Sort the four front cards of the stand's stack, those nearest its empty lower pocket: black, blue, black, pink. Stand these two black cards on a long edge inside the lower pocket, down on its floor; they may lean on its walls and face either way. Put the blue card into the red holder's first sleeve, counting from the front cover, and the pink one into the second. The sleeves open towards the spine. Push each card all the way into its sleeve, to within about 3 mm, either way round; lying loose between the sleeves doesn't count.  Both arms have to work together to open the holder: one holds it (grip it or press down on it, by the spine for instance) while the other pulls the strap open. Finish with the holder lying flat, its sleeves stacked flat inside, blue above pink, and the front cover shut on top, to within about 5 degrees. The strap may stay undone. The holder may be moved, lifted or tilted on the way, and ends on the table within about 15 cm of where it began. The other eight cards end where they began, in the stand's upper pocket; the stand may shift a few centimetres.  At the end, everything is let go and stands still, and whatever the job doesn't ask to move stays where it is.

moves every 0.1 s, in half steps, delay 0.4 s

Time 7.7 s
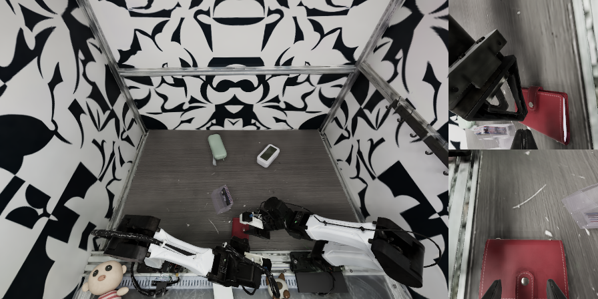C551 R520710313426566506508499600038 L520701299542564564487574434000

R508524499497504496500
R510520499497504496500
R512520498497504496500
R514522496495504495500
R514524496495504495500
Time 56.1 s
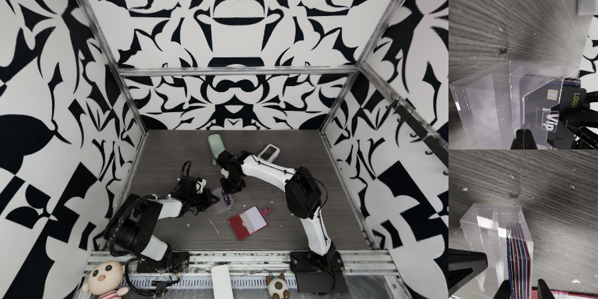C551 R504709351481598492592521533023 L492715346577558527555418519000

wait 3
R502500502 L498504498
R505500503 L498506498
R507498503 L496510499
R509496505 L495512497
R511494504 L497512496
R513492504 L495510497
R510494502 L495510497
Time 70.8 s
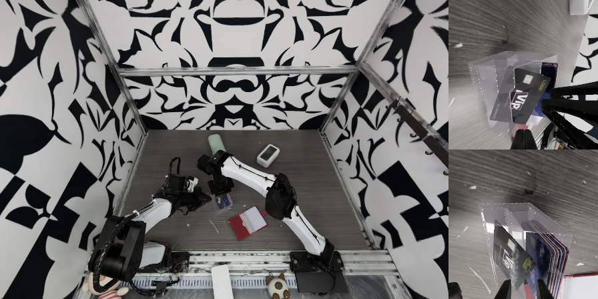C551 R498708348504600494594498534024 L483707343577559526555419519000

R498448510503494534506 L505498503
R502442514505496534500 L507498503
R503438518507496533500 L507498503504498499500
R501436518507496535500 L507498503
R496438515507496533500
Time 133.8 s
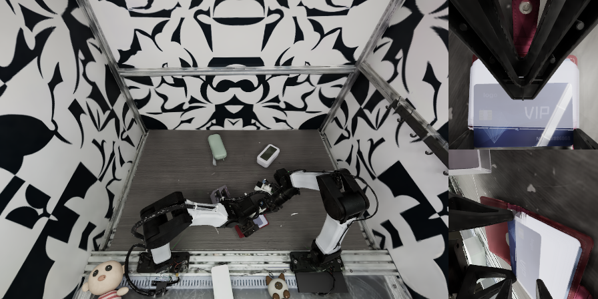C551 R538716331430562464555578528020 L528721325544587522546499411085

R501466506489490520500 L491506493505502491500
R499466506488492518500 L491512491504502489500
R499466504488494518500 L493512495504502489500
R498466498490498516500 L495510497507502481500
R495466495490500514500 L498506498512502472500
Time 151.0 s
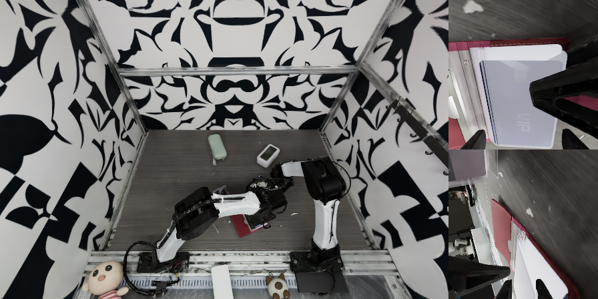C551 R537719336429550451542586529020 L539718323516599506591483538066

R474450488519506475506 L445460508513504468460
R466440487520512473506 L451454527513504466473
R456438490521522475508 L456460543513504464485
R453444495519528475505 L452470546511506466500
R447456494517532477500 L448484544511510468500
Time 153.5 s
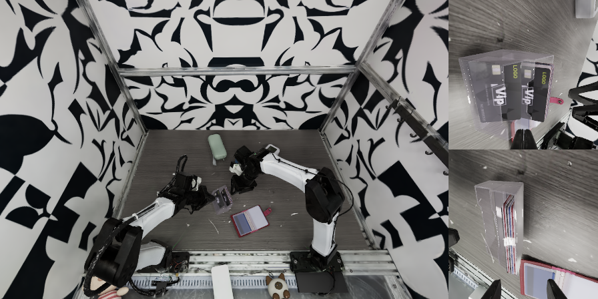C551 R511702349461591484585542532039 L487705344572564527560423524000

R488476512501504506500 L502504500505508491500
R491476507501504506500 L504502497503506492500
R490476503501504508500 L507502495503506493500
R488474504501504508500 L505502495501506494500
R488474504501502508500 L505502495501506494500
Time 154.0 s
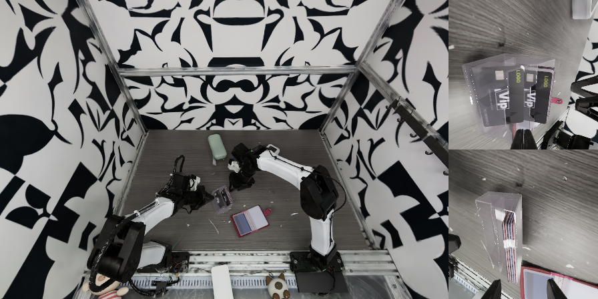C551 R510702352463592485586540532039 L486706345574562527558421522000

R486474504501502510500 L505502495501506494500
R488476504501502510500 L505502495501504496500
R490480501499502508500 L504502497
R490480501501500508500
R492482501501500506500
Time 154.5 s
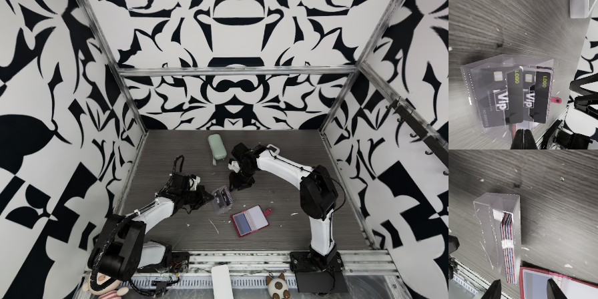C551 R510702353464592485587539531039 L486706345575560527557420520000

R496486501
R498490500
R500492500
R500492500
R500494500
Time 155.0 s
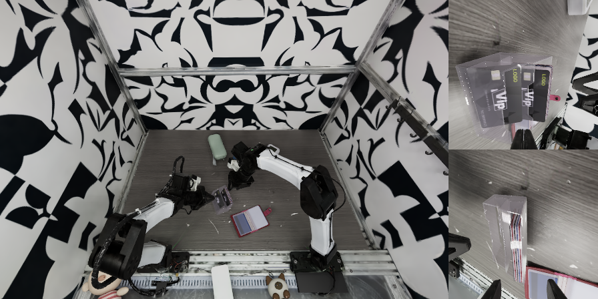C551 R508700353461591485586542530039 L486706344577559526556419519000

R502494500
hold
hold
hold
hold
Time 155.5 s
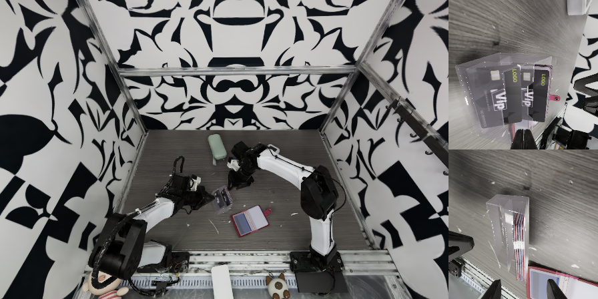C551 R508699353460591485585542530039 L486706344577559526556419519000

hold
R495514497501500496500 L513514504
R491524493503500493500 L521524507
R491528493503500492500 L524524511500496500500
R489536492502500490500 L522518513
R491542491502500490500 L519510517506494497500
R493546493502500488500 L517510518506494497500
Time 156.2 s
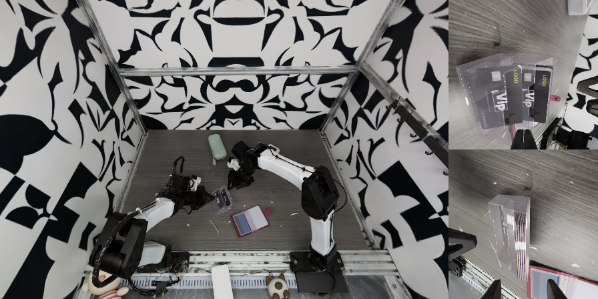C551 R508699353460591486585542530039 L487708344577559526556419519000

R495548495502500488500 L515508516504494499500
R497544496501500490500 L510506513504496499500
R502544498499500490500 L504506512504496499500
R504542497497500490500 L501512510
R504542497497500490500 L501512508
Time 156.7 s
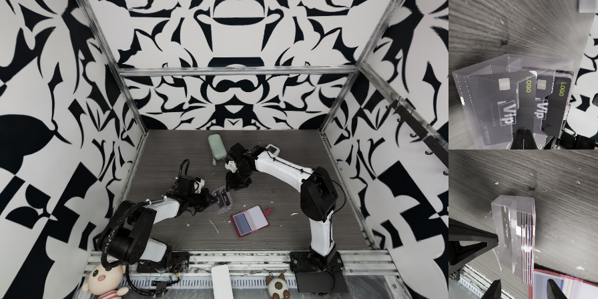C551 R506700351462592488586540532039 L490713345576560525556420521000

R504542497497500490500 L501506508
R504542497497500490500 L499504506
R504538497497500492500 L499502504
R504526497 L498502502
R502510500
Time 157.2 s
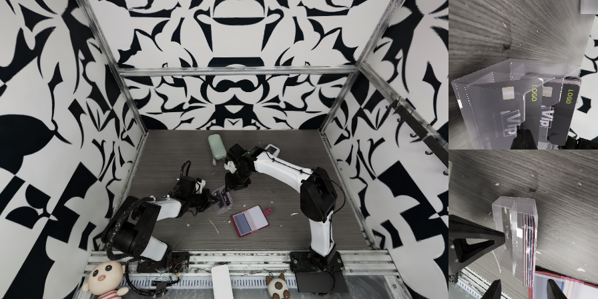C551 R505700351463592489586538533039 L491715346577559526555419520000

hold
L498502502
hold
hold
hold
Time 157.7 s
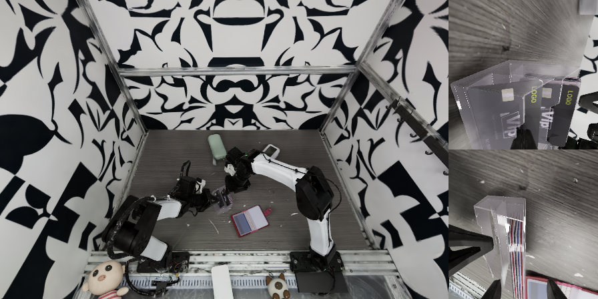C551 R506705351467593488588536532039 L491715346577558527555419520000

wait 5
R495510497
R493518497
R492524497
R492518499
R492520501
R492522501
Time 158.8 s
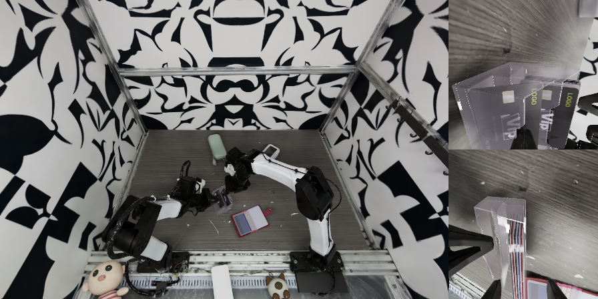C551 R506706351467593488588536532039 L491715346576559527555419520000

R492524501
R492526501
R490524501
R492518501
R494514503
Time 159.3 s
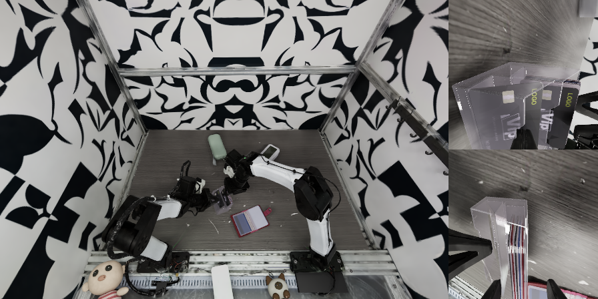C551 R505708350466593488588536532039 L491715346576559527555419520000

R498510502
R500510502
R500510502
R500508502
R500508502
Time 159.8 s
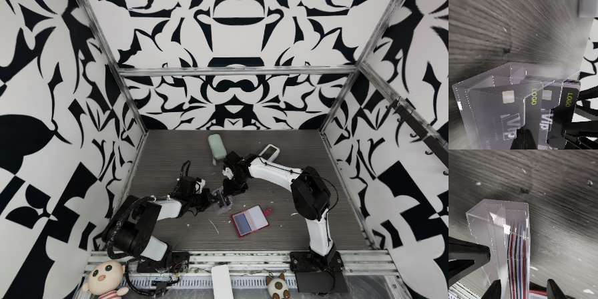C551 R504711350466593488587536532039 L491715346576559527555419520000

R500504502
hold
hold
hold
R500500502500500500482
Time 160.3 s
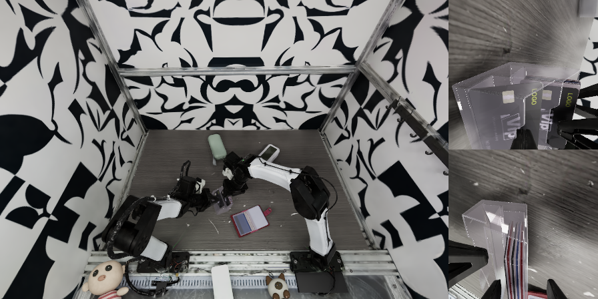C551 R504712350466593488588536532039 L491715346576559527555419520000

R501500504500500500482
R501500504500500500490
hold
hold
hold
hold
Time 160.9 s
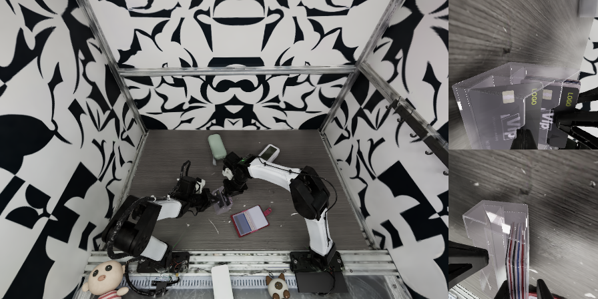C551 R503712350466593488587536532021 L491715346576559527555419520000

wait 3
R504494499
R506492501
R508486501
R508482503
R511478504
R513476506
R511478506
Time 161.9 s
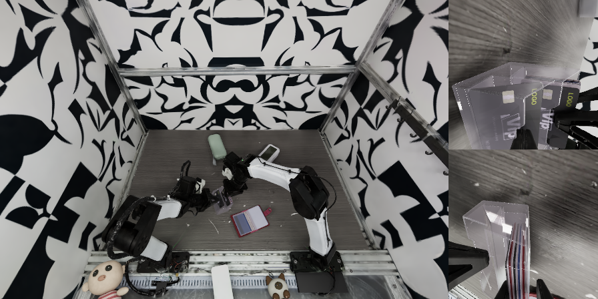C551 R503712350466593487587536532021 L491715346576559527555419520000

R511480506
R509480505
R509482505
R509482505
R509482507
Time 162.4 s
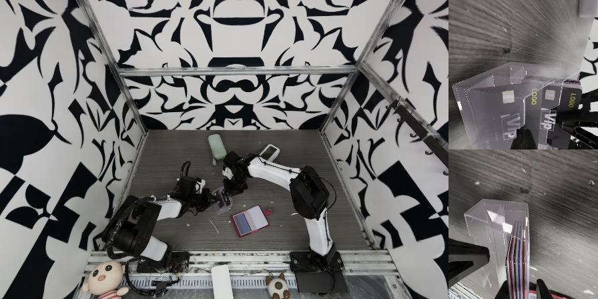C551 R504711350467593487588536532021 L491715346576559527555419520000

R509482505
R507482505
R507484505
R505488503
R503494504
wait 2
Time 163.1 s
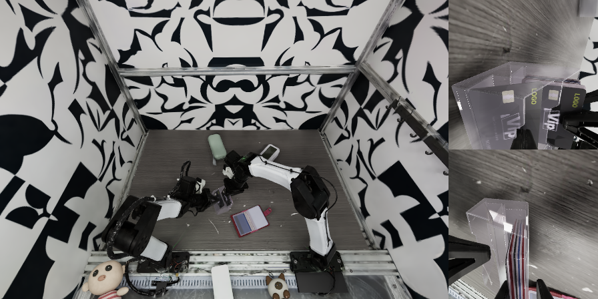C551 R504710350466593486587537532021 L491715346576559527555419520000

hold
R499502504
R497502508
R496502511 L498504500
R494504513 L498508500
R495508509 L496510499
R494510503 L496514499
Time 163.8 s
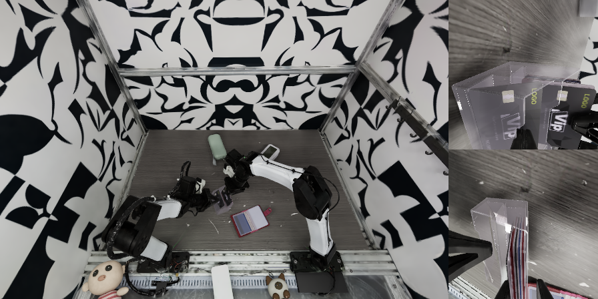C551 R505708351465593487587537532021 L491715346576559527555419520000

R494514499 L497514496
R492512497494498501500 L497514496
R490510498494496503500 L495512497
R488510498494496503500 L495512497
R487516496492496503500 L496514499
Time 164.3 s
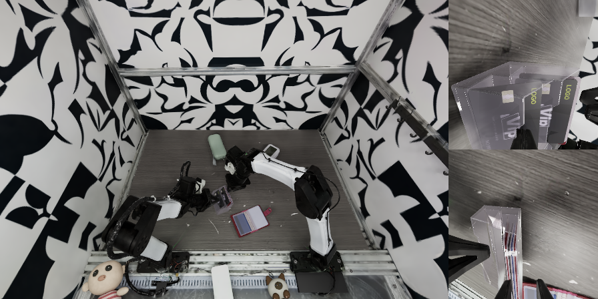C551 R506706354467594491588534532021 L491715346577558528555419519000

R485518494492496503500 L495512497
R485520492492496503500 L495510497
R484522490492496503500 L495512497
R484524490492496503500 L495510497
R482524490492498503500 L495510497
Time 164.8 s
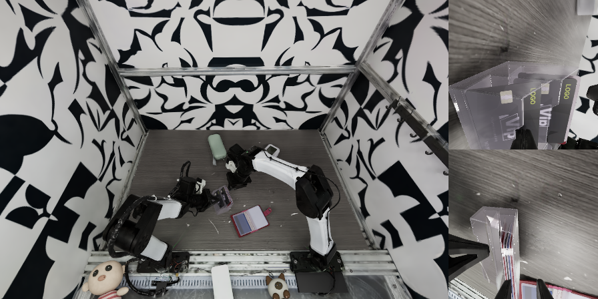C551 R507704355468594491589533532021 L492715346577557527554418519000

R482520490493498505500 L493510497
R483510492497498505500 L493510497
R487502496 L493510497
R492498499 L495510497
R495500497 L495510497
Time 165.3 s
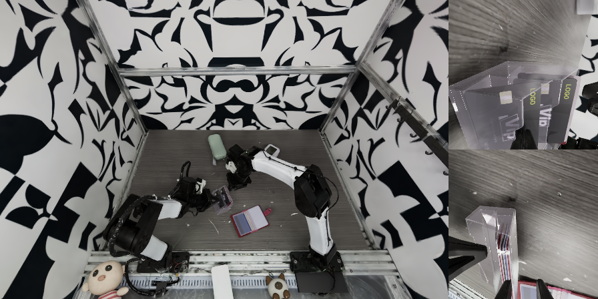C551 R507706355468594489589533532021 L492715346578557527554418518000

R497500496 L493510497
L493510497
L493510497
L495510497
L495510497
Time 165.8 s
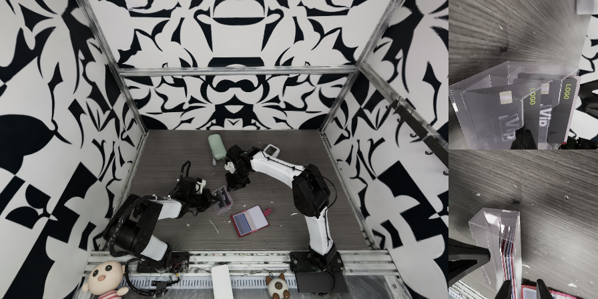C551 R506707355466593488588536532021 L492715346578557527554418518000

L493510497
L493510497
L495510497
L495510497
L493510497
L493510497
L493510497
R501498494500498500510 L495502497
R501496492500498500510 L498496498
R500492488500498500505 L498490500
R498488488 L500484502
R498484488 L503480504
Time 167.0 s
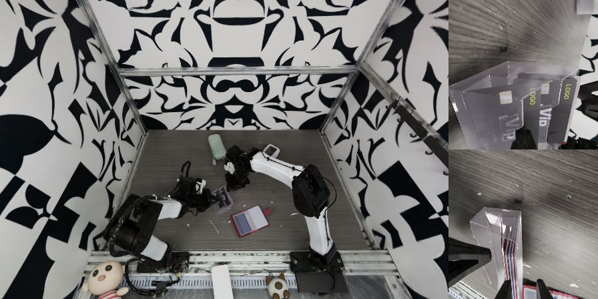C551 R506707355466593488588536532023 L492715346578557527554418518000

R499480492 L505478507
R497480494502498502508 L505478509
R495480497503498504508 L506482513
R495480497503500504505 L506482515506500497500
R496480499 L506480515506500497500
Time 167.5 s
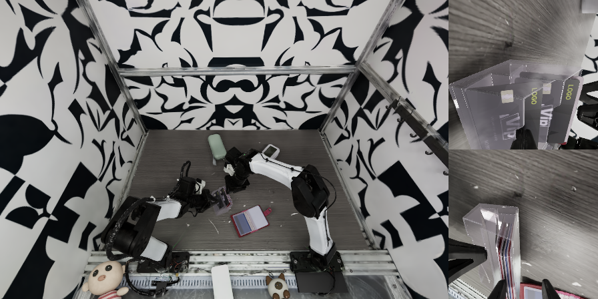C551 R506708352468594486588535532030 L491715345576559526555419521000

R496480501 L508480513506500497500
R498480500 L508482513506500497500
R498480500 L508480513506500497500
R498480500 L506482515506498497500
R498480500 L506482515506498497500
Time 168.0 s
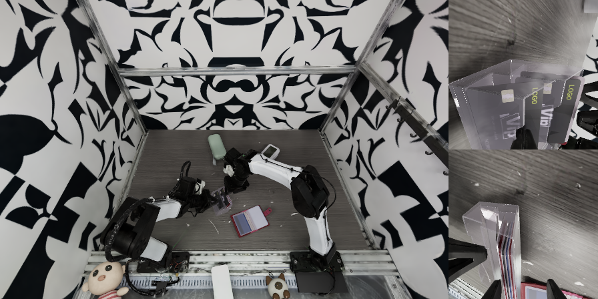C551 R505709352468594486588535532038 L491715344576560525556420522000

R498482500 L506482515508498497500
R498488500 L506482515508498497500
R500496500 L506482513508500497500
L506484511507500495500
L507484507507502495500
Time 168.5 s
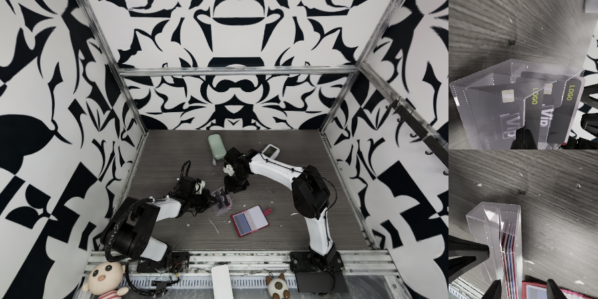C551 R505707352467594487588535533038 L491715345576561525556420523000

L507484507507502495500
L507486505507502495500
L507490503505502495500
L504494501
L504498497
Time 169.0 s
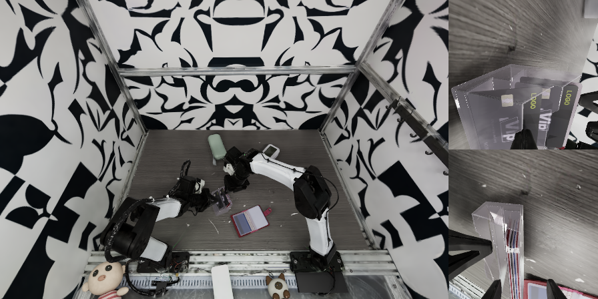C551 R505706352466593488587536533038 L490715346575561527556421523000

L503500495
L501502494
L499504494
L499504496
L499504496
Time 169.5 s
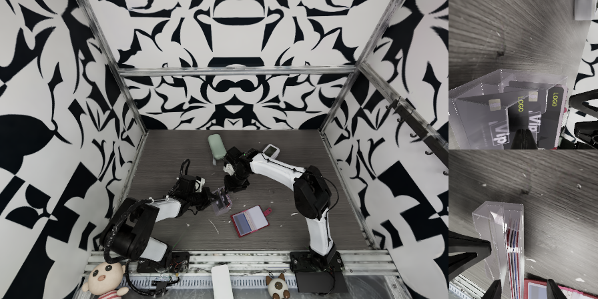C551 R505706352466593487587536533038 L491713347576558529555419520000

L497506496
L497506496
L497504496
R495506497500498500500 L497508494
R491512493 L495510491
R489520492 L494510489
R487526492 L495508491
R487530494 L495504495
R488532498
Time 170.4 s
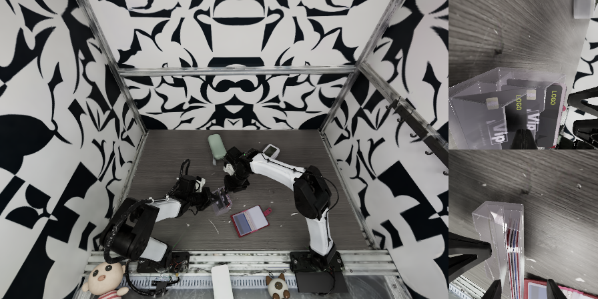C551 R505706352466593487587536533038 L491713347577558528554418520000

R488534500
R488538500
R488540500
R492538499
R494536499
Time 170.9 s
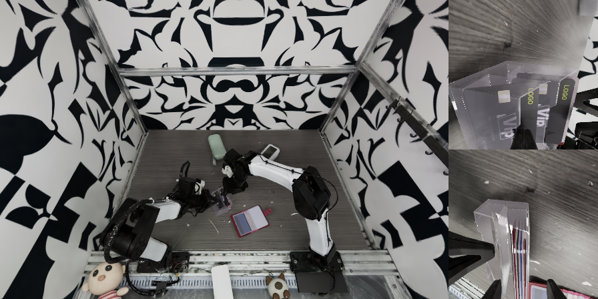C551 R503707350466593487587536534038 L491715345576559527555419521000

R498532500
R498530500
R498530498
R498532498
R500526498
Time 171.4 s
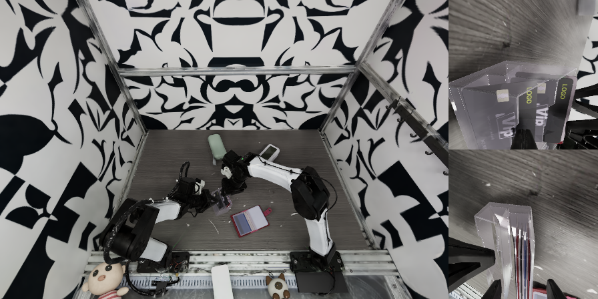C551 R502709350465593488587537534038 L491715345576558528555419520000

R500516500
hold
hold
hold
hold
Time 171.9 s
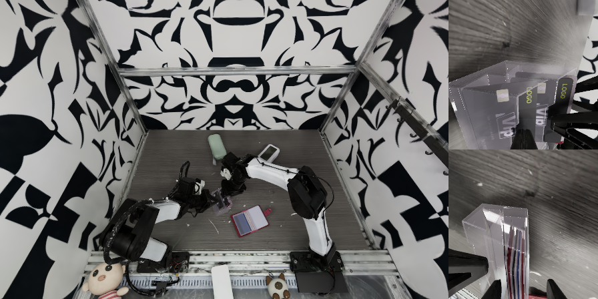C551 R502713350466593486587536533038 L491715345576558528555419520000

hold
R500498500502498500487
R502498500500498500487
R502498500500500500493
hold
hold
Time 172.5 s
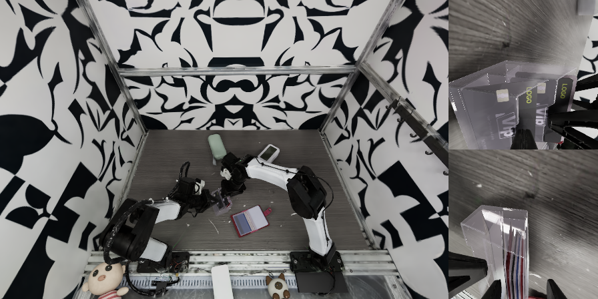C551 R501713350466593487587536534036 L491715345576558528555419520000

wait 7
R504498501
R506496501
R506494501
R506490501
R508486503
R508482503
R511478504
R511474504
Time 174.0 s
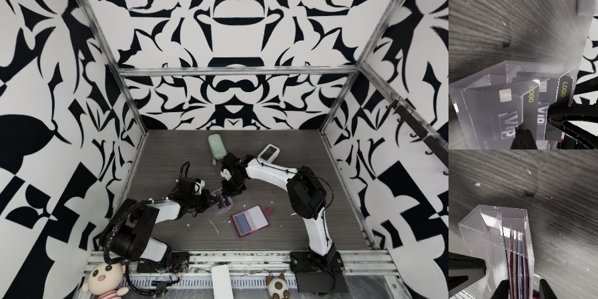C551 R502713350466593486587536534026 L491715345576558528555419520000

R509470507
R509466509
R507468509
R503468510
R499468510505500503500
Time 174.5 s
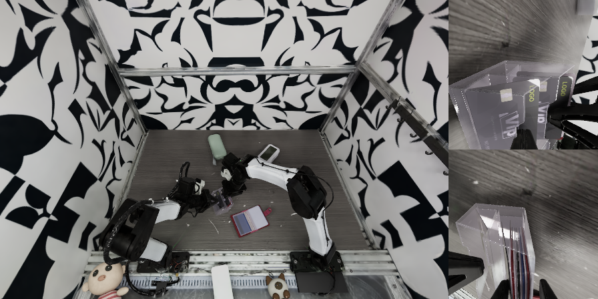C551 R502713349467593486587536534026 L491714345577558528555419520000

R499468510505500503500
R500470512505500503500
R498470512507500503500
R498474512507500505500
R497480508505500503500
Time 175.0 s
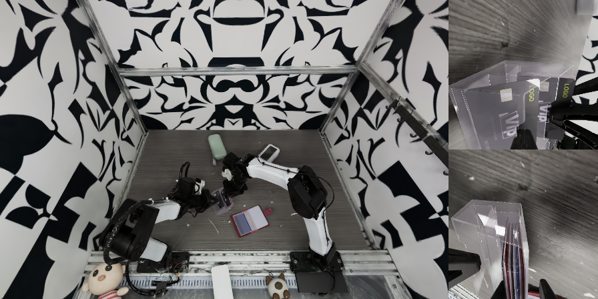C551 R504713349468593485587535534026 L491714345577558528555418520000

R499490504
hold
R500504500
R500504500
R500504500
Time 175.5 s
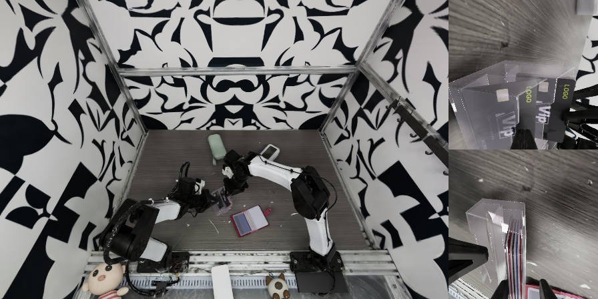C551 R504709350467593486587536534026 L491714345577558528555418520000

R500504500
R498504500
R500504500
R500504500
R500504500
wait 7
R500504500500500500507
R500504500500500500507
hold
hold
hold
hold
R498510498
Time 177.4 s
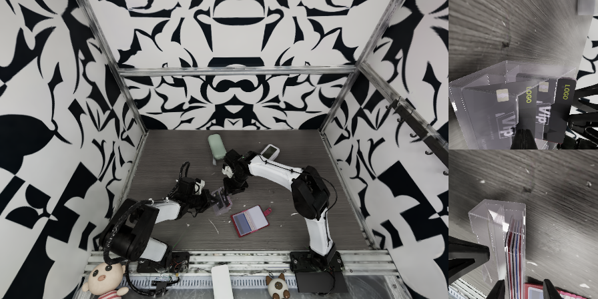C551 R504709350467593487587536535032 L491714345577558528555419520000

R495516497
R495520495
R495524493
R495528491
R495530491
R497524490
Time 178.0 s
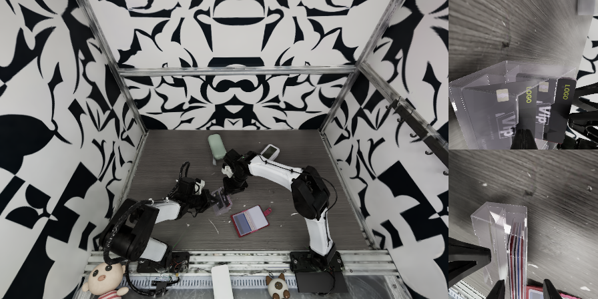C551 R503709351466593488586536535032 L491714345577558528555419520000

R497518492
R497514492
R499512490
R499512490
R499512490
